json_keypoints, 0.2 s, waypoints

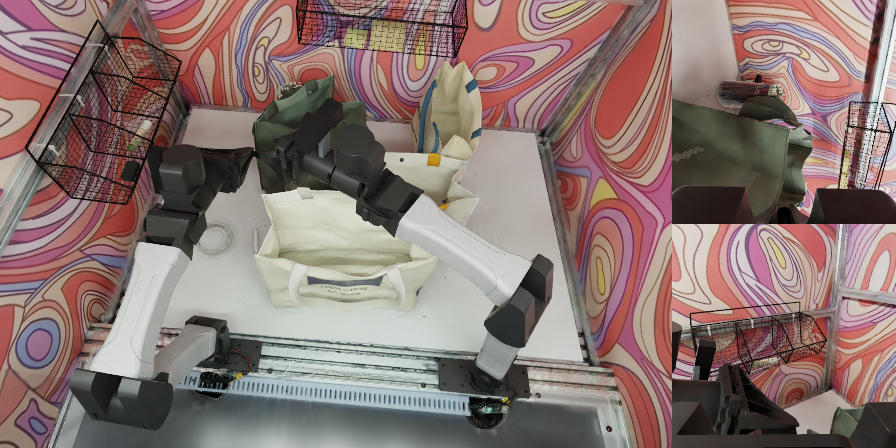R 296 178 386, 46 89 -2, 89 -46 0, 39. L 333 238 325, 94 -7 -34, 34 -8 94, 10. Camera -155 27 961, 48 3 -88, 9 -100 1
{"right": {"points": [241.2, 71.3, 387.9, 270.3, 191.4, 386.0, 322.6, 164.2, 385.7]}, "left": {"points": [221.0, 246.9, 365.7, 338.4, 237.1, 338.5, 328.4, 239.6, 310.7]}}

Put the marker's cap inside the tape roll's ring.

{"right": {"points": [241.3, 71.2, 386.0, 272.4, 190.7, 383.1, 324.2, 162.8, 383.0]}, "left": {"points": [232.3, 254.2, 338.5, 341.6, 254.0, 287.8, 331.8, 256.8, 270.6]}}
